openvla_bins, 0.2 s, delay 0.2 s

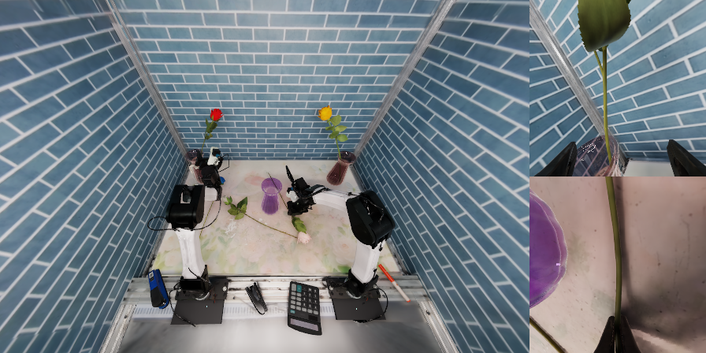R 138 201 858, -36 56 75, 91 2 42, 4. L -311 -125 843, -36 -85 39, 77 -3 64, 84. Camera 803, 1 -64 -77

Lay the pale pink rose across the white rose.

128 128 128 128 128 128 3 126 124 129 127 128 128 232
